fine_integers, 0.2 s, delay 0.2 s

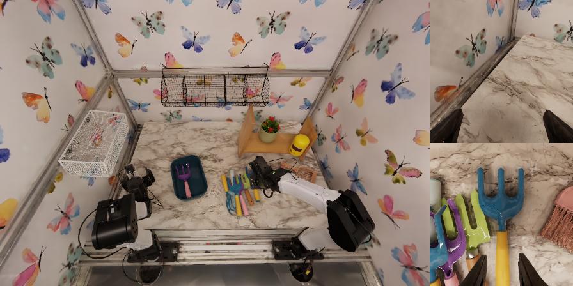R 285 -168 82, 42 0 -91, 2 -100 1, 35. L 325 425 101, 85 43 -30, 45 -89 2, 93. Camera -110 51 902, 62 -1 -79, -1 -100 0
28527,-16794,8159,30647,403,6826,3537,32544,42534,10120,-22711,-5607,-16748,9320

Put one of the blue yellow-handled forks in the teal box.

28378,-16802,8048,30689,657,6989,3582,32541,42516,10127,-22712,-5626,-16764,9320
